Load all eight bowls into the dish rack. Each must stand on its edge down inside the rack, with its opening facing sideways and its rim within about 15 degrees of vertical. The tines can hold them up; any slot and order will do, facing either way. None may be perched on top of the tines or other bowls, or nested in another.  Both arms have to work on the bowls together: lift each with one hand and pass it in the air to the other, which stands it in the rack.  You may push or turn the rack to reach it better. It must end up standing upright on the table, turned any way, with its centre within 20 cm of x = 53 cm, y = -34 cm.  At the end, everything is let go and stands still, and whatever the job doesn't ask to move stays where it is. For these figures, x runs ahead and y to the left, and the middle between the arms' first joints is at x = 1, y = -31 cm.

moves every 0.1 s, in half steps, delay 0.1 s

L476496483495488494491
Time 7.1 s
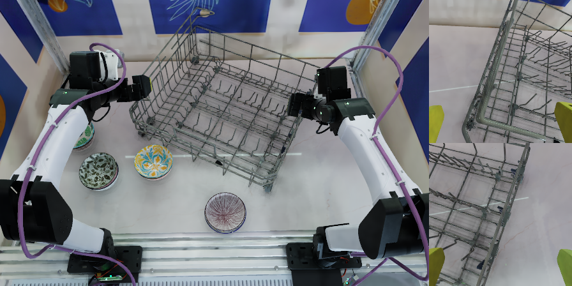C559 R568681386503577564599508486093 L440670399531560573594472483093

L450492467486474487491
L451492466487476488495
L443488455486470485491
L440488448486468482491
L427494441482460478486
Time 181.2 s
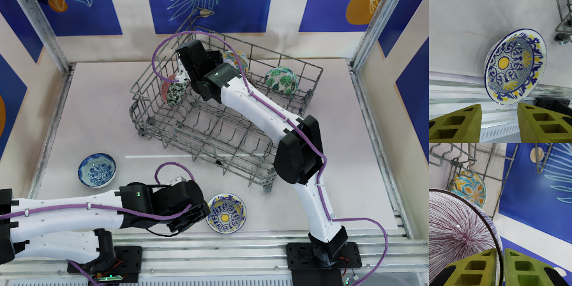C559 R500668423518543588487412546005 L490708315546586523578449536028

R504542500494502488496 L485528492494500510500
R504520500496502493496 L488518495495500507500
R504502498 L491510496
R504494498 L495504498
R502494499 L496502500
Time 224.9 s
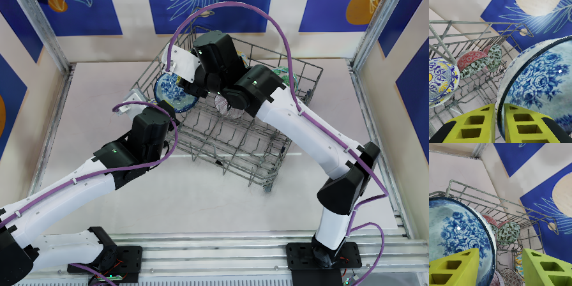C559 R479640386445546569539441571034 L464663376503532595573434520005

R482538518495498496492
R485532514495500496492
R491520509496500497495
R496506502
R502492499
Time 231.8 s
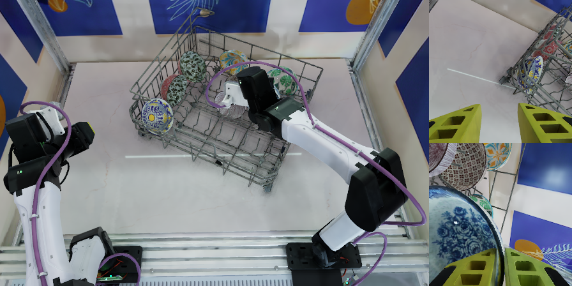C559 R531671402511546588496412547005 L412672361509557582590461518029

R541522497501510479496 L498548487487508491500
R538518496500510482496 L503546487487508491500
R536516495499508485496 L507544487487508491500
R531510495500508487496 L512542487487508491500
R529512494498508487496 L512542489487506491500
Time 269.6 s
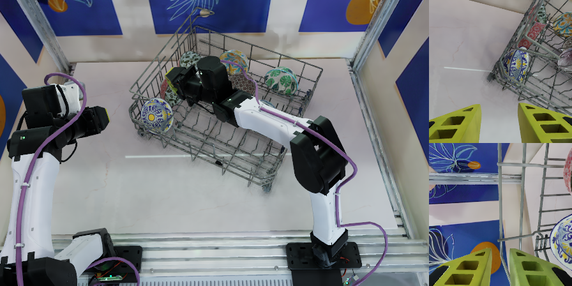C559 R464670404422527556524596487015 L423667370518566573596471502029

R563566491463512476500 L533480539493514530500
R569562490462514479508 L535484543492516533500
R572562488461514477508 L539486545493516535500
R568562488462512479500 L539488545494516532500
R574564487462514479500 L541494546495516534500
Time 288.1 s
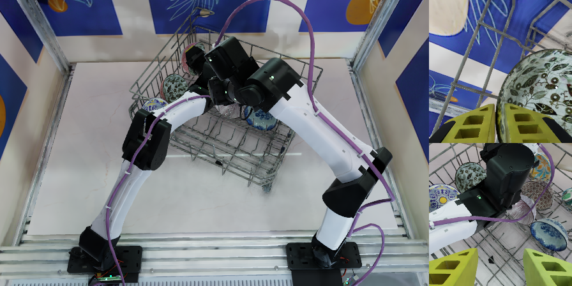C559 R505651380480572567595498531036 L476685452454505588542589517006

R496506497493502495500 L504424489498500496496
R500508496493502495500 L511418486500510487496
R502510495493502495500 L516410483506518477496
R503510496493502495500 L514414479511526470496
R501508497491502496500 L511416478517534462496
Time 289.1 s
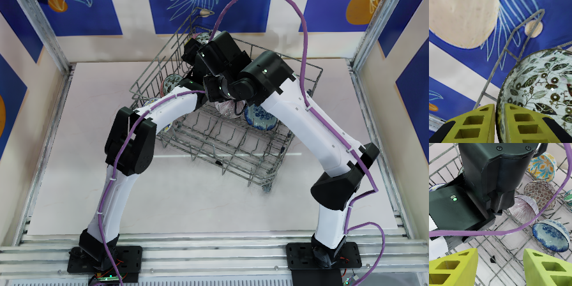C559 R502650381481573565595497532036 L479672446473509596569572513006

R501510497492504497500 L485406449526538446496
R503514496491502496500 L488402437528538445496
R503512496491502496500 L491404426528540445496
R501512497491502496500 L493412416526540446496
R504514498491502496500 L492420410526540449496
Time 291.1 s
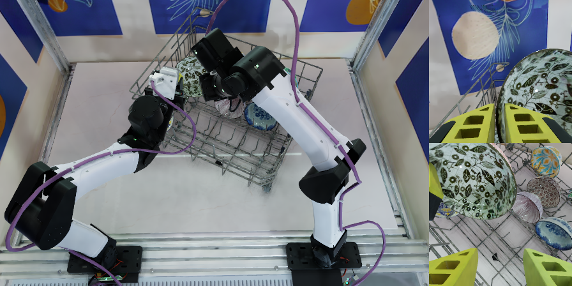C559 R500652382482576562595497532036 L471656398521492598597510480006

R504502503 L502480459510512493496
R502502504 L500480460510512493496
L500478460510512493496
L502478465510510493496
L505478470511510495496
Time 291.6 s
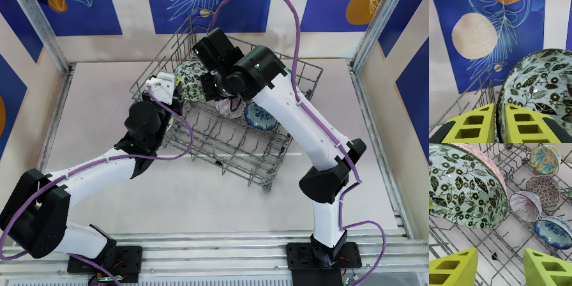C559 R500652382482577562595497531036 L471656395522491597597509479006

L503482476509510495496
L500484478509508495496
L500486478509508495496
L501484479509508495496
L503482483507508496496
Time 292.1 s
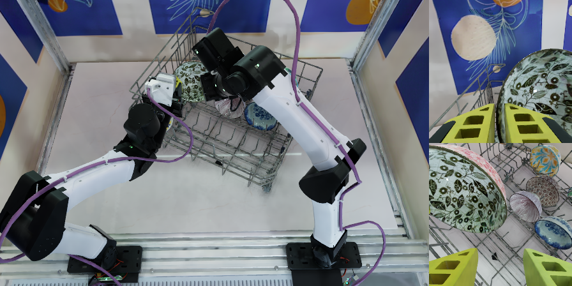C559 R500652382482577562595497531036 L471655393523490597597508478006

L504482489507506496496
L504490494504504498496
hold
L503508501
L500508500
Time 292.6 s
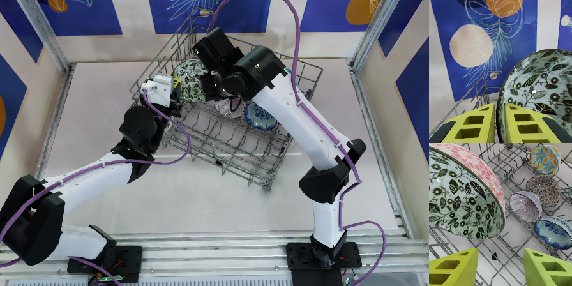C559 R500652382482577562595497531036 L471652391526486596597507475006

L500508500
L500506500
hold
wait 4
R497504515 L499504503
R493508526502500499500
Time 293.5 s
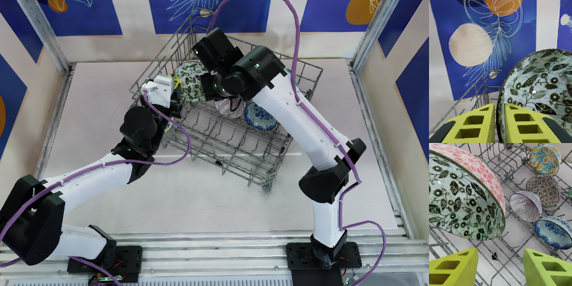C559 R500652382482577561595497531036 L471653391526486596597507475006

R490508534
R488498533507498501500
R489484526509496504500
R489478522510496506500
R488478524510496506500
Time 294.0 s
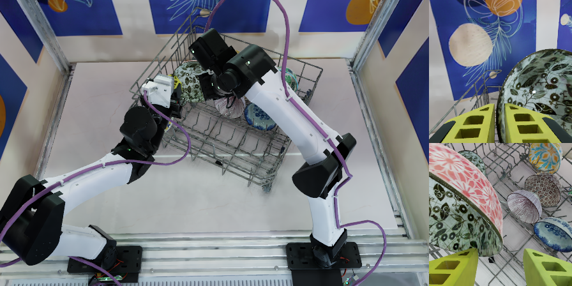C559 R500657386486579560595495530036 L471653391526486596597507475006

R486480525510496506500
R486484525509496504500
R487484522507496505500
R488480517507496505496
R490478512507496505500
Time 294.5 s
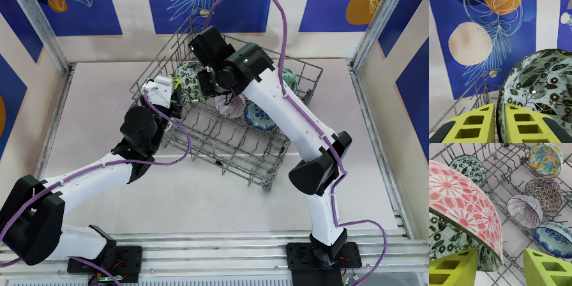C559 R499658390485578560595495530036 L471653391526487596596507475006

R493478508507496505500
R494478505507496505500
R494478505507498505500
R494480505507498505500
R497482504506498504493
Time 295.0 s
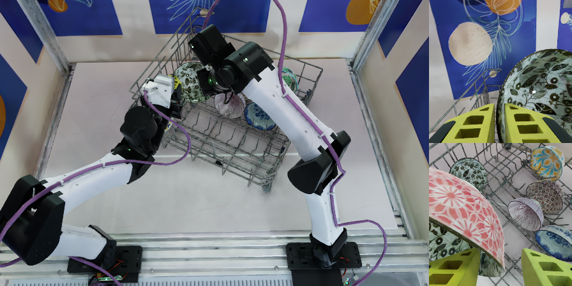C559 R498658391484578561595495531033 L471653391526487596596507475006

R499486503505500502493
R500490500
R502492499
R502494499
R504494498
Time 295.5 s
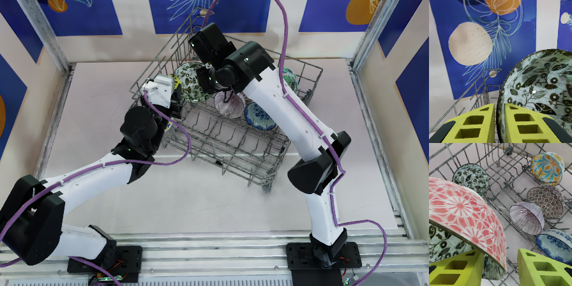C559 R497656391483576562595496531027 L471653391526487596596507475006

R504496498500500500494
R504496498500500500494
R503496496
R503496496
R504496498
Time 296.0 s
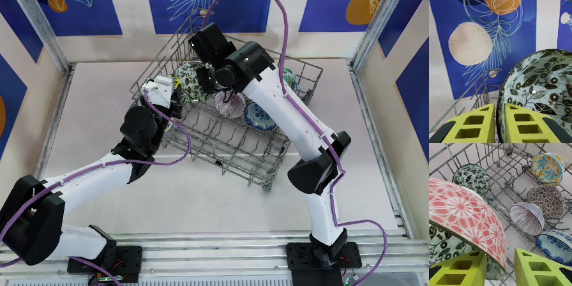C559 R497656391483576562595496531021 L471653391526487596596507475006

R504496498
R504496498500500500479
R504498498500500500479
R503500496500500500494
R496498497498504505496
R496498497499504507500
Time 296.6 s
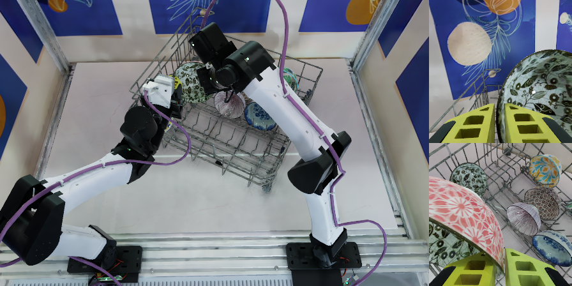C559 R498656391484576563594493533005 L472653391527487596596507474006

R496498497499504507500
R496498497499504507496
R496498497499504507496
R497498499499504507496
R497498499498504505496
R496496500500502504496
R496496500 L497496499
R496496502
R496496502 L497496499
R496496502 L498498501
R496496500 L498498501
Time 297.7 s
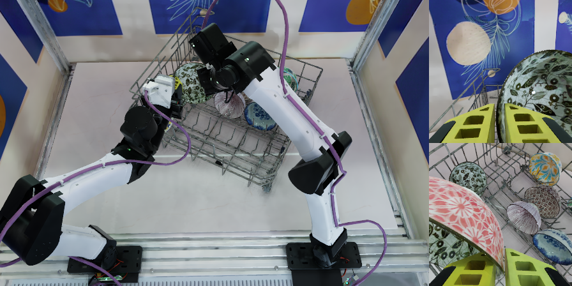C559 R498656391484576563594493532005 L472653391527487595596507474006

R496496502 L496498500
R496496502 L497498499
R499496503 L497498499
R498496501 L498498501502500499520
R498496501 L498498501502498499520
R499494503 L500502500500500500515
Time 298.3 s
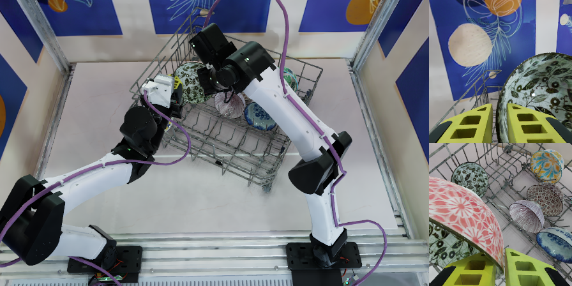C559 R498657391483577562596498529005 L471652391526485595597506475017

R505496504504492491496 L506516499496504505500
R505496504505492488496 L507522501492504506500
R505496504505490488496 L507522501492504506500
R505502511505492488496 L503514480492504506500
R510512520504494489496 L497504463492504506500
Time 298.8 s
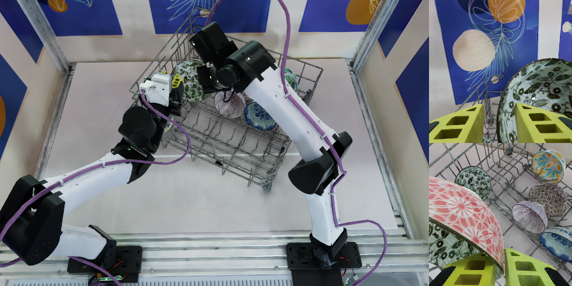C559 R497655391481576562596500529005 L471650391524483596597505476024

R507522539512488483496 L485500449487500514500
R507530557520480474496 L475506443482496522500
R507536562527476464496 L470532455472494532500
R508524559534474460496 L471556470465492542500
R506502555538472460496 L471568479463492546500
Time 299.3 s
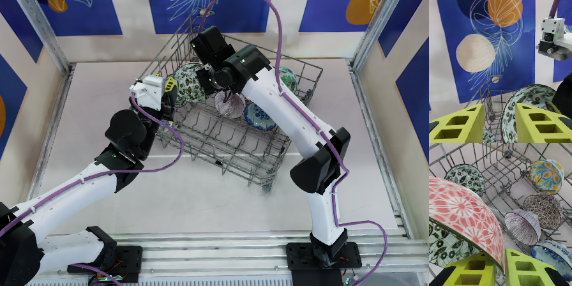C559 R497662398484574565592487538005 L467645382525488596597508476024

R506488555541474461496 L472558481465492547500
R508484559543476460496 L467548479467492546500
R510490560542478459496 L461540477469492545500
R510498560540480455496 L459540476472492546500
R509500563540482455496 L458544474472494546500
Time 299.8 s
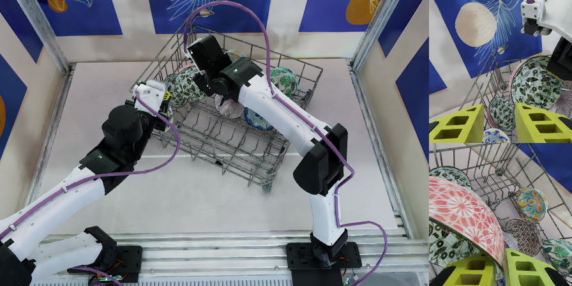C559 R496666406487564576578459548005 L463651379522511597594525476024

R507500566541484452496 L453546474470494547500
R504506570541486452496 L449544474471494544500
R501516573538490451496 L443542473471494544500
R499530572532492452496 L445540472473496540500
R499542564524496459496 L454534476477496534500
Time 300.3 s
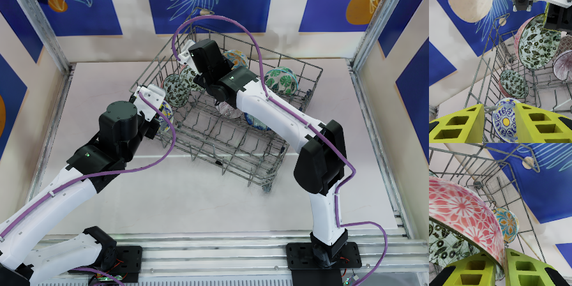C559 R495664416491547588559432543005 L457657375515530594587541473024

R500562554515500463496 L462528479481498528500
R502568544510502466496 L468524481485498523500
R502566539508502471496 L469518482488498520500
R504562534505502475496 L474514484490500516500
R505560531504502478496 L475508486491500513500
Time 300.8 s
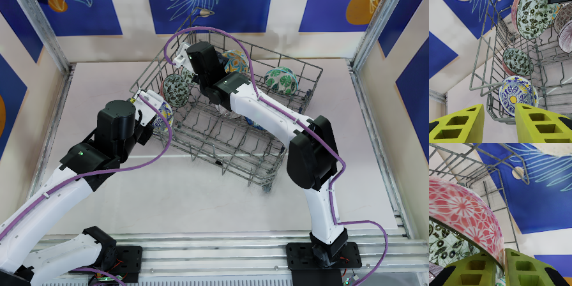C559 R494666423495538592546419536005 L452662373510541591582549469024

R506560529503504480496 L478504487493500513500
R505562527502504481496 L482504487495500512500
R505566527502504481496 L484504486495502512500
R506566524500504482496 L482504487494502510500
R507562519498504483496 L485502488496500509500
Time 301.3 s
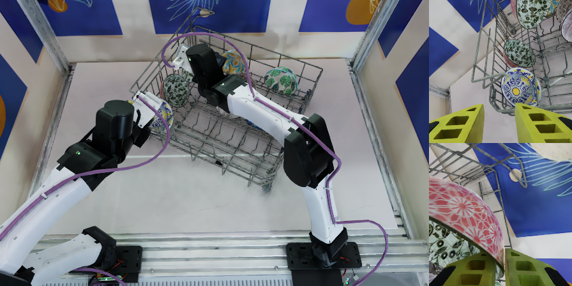C559 R493668426496534594541415532005 L450663372508545589579552468024

R508558516497504486496 L488500490496502506500
R508554512496504488496 L491498491
R508554512495504489496 L492496493
R508556512495504489496 L494496492
R508556512495504489496 L496496493
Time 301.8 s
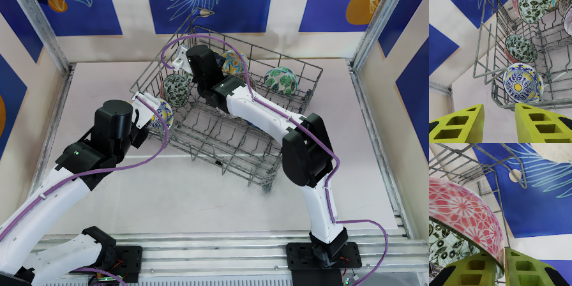C559 R493669427497533594540414531005 L448664371506546589578553467024

R507552510495504489496 L497500495
R505538506496504493496
R503514501
R500494500
R500486500
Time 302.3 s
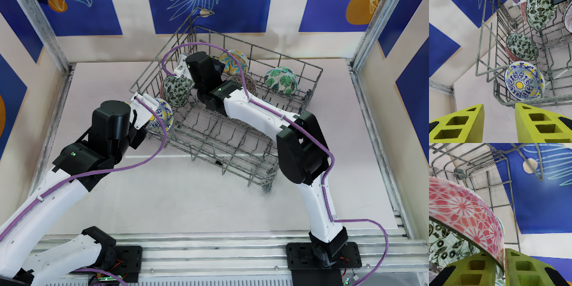C559 R495677429501536593535413534005 L447663370506546588577554467024

R499486498
R499490498
R499492498
R499492498
R499492498
R499492498
R499492498
R499492498
R494500501503496501496
R490510503505494502496
R490526503507492501496
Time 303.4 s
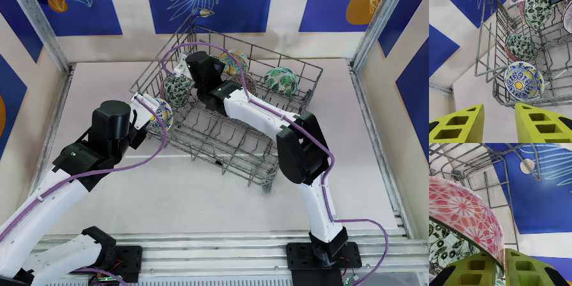C559 R495677429501535594536412532005 L448663370506546588577554466024

R489540501505492502496
R491544500505494502496
R489536501506494504496
R488526504506494504496
R488528504504494503496
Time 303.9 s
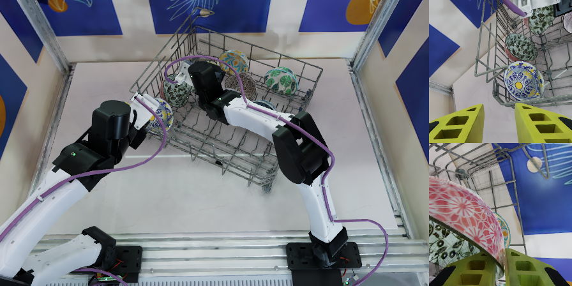C559 R495683429500532595536412530005 L448663370506546588577554466024

R487530502
R487536502
R489542501497494499496
R489544501496496497496
R489550501496496497496
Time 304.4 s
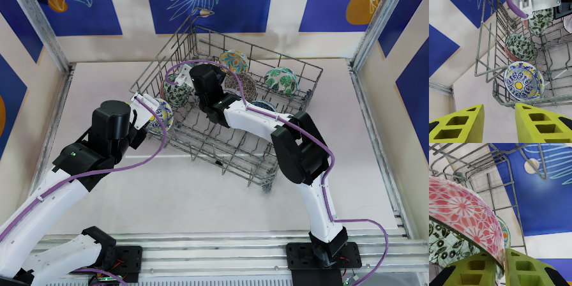C559 R495684429499529596538411527005 L448663370506546588577554466024

R489554501495498496496
R491556500495498496496
R493550499494498496496
R496544500495498496496
R496536500
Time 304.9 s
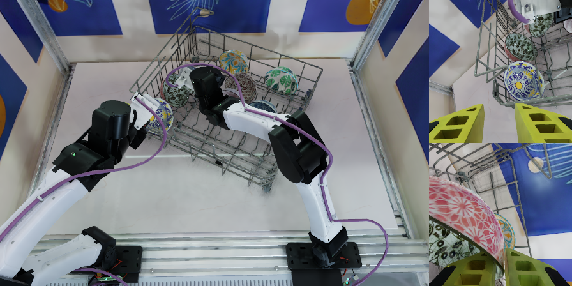C559 R494686429499528596538411527005 L448663370506546588577554466024

R496536500495498496496
R496538500495498496496
R496538500495498496496
R496536500495498496496
R497526499495498496496
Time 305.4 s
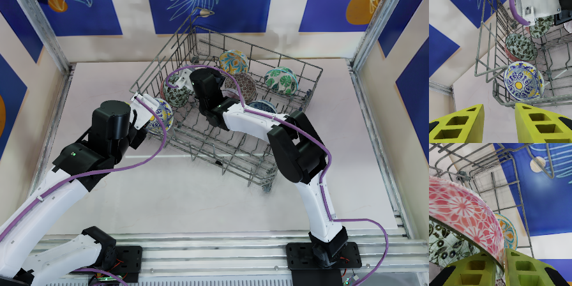C559 R494689429499529596538411527005 L448663370506546588577554466024

R497510499
R497496499
R497494499
R497494499
R497494499
R497494499
R497494499
R498494501
R498494501
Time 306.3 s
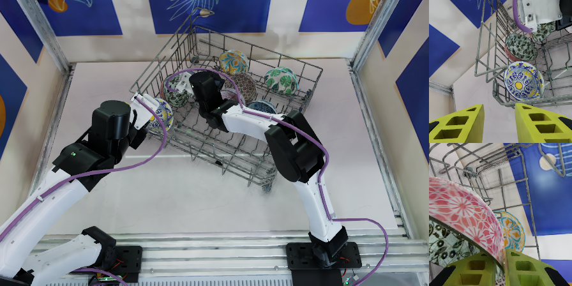C559 R494692429499530595536411529005 L448663370506546588577554466024

R498494501
R500494500
R500494500
R499502498500504500496
R498510496498508501496
R498518496498512501496
R501522497496516500496
R502524499496516500496
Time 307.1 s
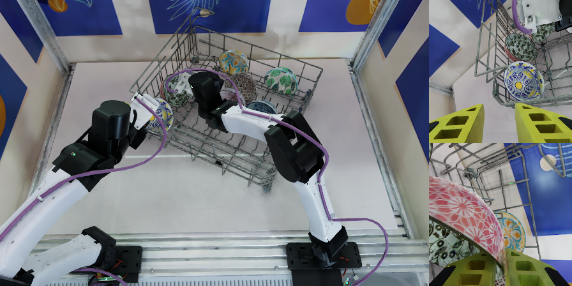C559 R493692429500530595536411529005 L448663370506546588577554466024

R505526502493518499496
R510528502493520499496
R510522502495518498496
R510524502492518497496
R508526503490516498496
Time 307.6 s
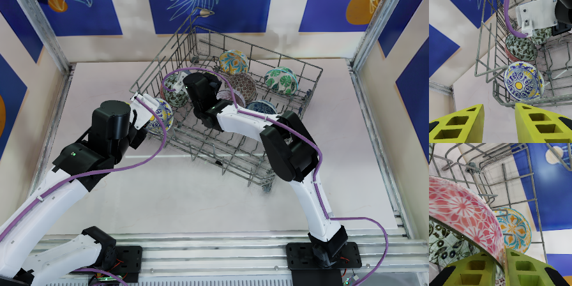C559 R493694429505533594538412529005 L448663370506546588577554466024

R506522504492514497496
R508522498495512498496
R509520495496510497496
R507518496496510497496
R508518498496510497496
